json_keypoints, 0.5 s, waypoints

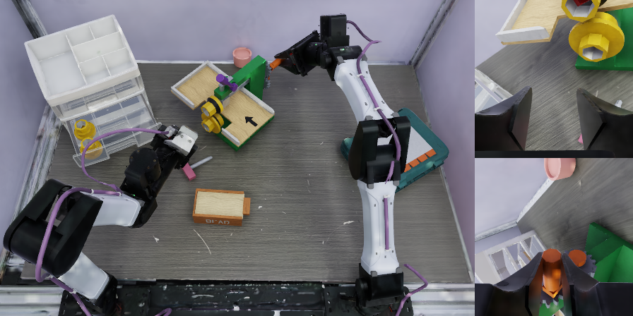R 616 -129 169, 66 45 -60, -42 -43 -80, 18. L 390 139 139, 92 -39 -9, -39 -83 -41, 47. Camera -153 4 980, 49 -1 -87, -1 -100 0
{"right": {"points": [536.4, -183.4, 240.1, 624.0, -121.0, 183.6, 608.1, -137.4, 153.5]}, "left": {"points": [279.8, 186.0, 150.5, 376.7, 111.7, 125.8, 402.9, 167.2, 153.1]}}

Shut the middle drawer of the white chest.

{"right": {"points": [546.6, -171.3, 242.9, 631.2, -112.0, 180.9, 621.5, -121.9, 162.4]}, "left": {"points": [247.3, 204.3, 157.0, 360.4, 174.5, 120.2, 365.2, 223.3, 129.4]}}
